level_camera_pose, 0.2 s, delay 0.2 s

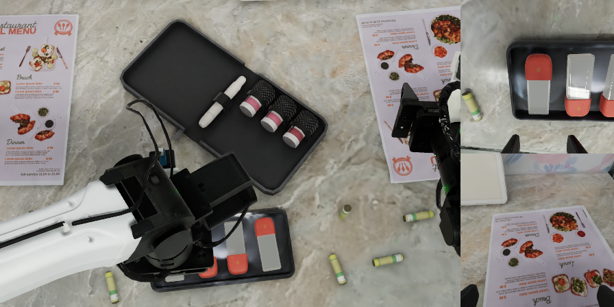R 299 756 383, 6 41 91, 100 -2 -6, 92. L -70 767 155, -1 100 2, 99 1 10, 38. Camera 850, 0 93 36, 100 0 0
R575689346506541591600498494092 L482692289499600502599501510038

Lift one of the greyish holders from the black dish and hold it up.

L481703289499600502600501510038
